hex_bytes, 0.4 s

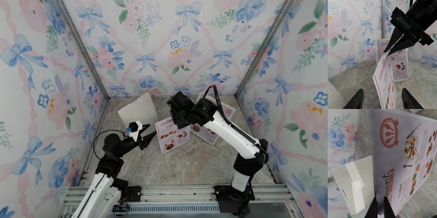R 48 563 411, -25 80 55, 34 60 -72, 8. L -73 574 342, 80 0 61, 61 -1 -80, 52. Camera 885, -1 77 64, 100 2 0

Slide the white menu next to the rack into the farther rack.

800800800800800800FFF8157619526827F37FC897
